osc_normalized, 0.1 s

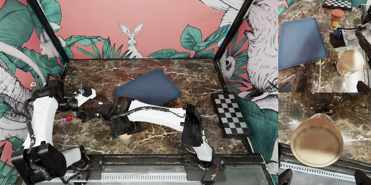R 110 75 142, -2 -1 -100, 26 -96 1, 93. L 208 212 236, 22 -82 -52, -96 -26 1, 93. Camera -139 8 871, 55 1 -83, 0 -100 -2

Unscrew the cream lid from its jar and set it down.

[0.017, 0.007, -0.028, 0.000, 0.000, 0.000, -1.00, 0.000, 0.000, 0.000, 0.000, 0.000, 0.000, -1.00]
